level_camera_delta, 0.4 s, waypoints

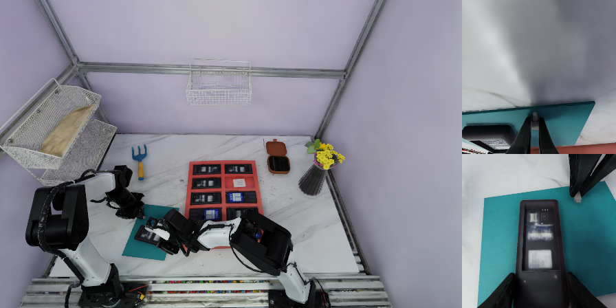R -228 840 292, -67 72 17, 26 1 97, 55. L -339 843 382, 24 97 -8, 25 2 97, 9. Camera 862, 3 76 65, 100 -3 0

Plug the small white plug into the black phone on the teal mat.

R500500500501501499486 L476496468501501501491
